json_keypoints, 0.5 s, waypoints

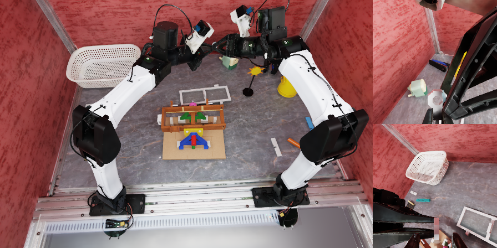R 431 -89 340, 53 73 -44, 46 -68 -57, 30. L 438 -58 330, 48 -84 -26, -88 -43 -21, 8. Camera -133 34 831, 49 0 -87, -5 -100 -2
{"right": {"points": [368.3, -176.9, 392.4, 419.9, -72.3, 354.5, 443.1, -106.2, 325.7]}, "left": {"points": [381.2, 42.7, 361.1, 426.2, -64.0, 326.9, 450.4, -52.0, 332.6]}}

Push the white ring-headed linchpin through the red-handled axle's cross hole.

{"right": {"points": [374.5, -174.9, 396.9, 428.4, -70.7, 361.2, 452.7, -105.4, 332.8]}, "left": {"points": [380.8, 43.6, 362.1, 428.9, -61.8, 329.2, 446.4, -53.2, 333.4]}}
